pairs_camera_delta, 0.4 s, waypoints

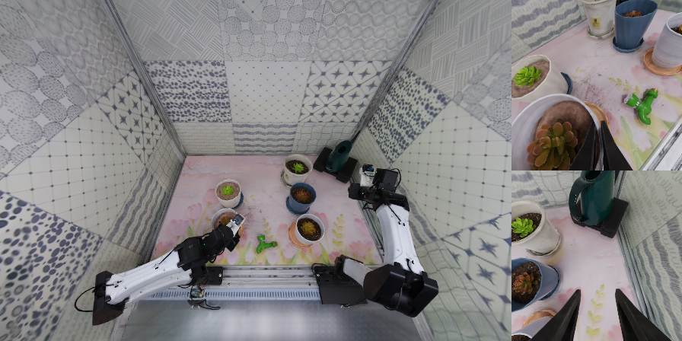R 454 89 762, 12 -3 99, 98 13 -12, 45. L -83 256 740, 43 -12 90, 76 59 -28, 9. Camera 887, 0 -62 -78

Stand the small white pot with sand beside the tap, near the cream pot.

R: position x=+0 y=+0 z=+0 rotation rx=+0.0 ry=-0.1 rz=+0.0 grip=+1 | L: position x=+0 y=+13 z=+21 rotation rx=-0.4 ry=-1.9 rz=+1.2 grip=-9
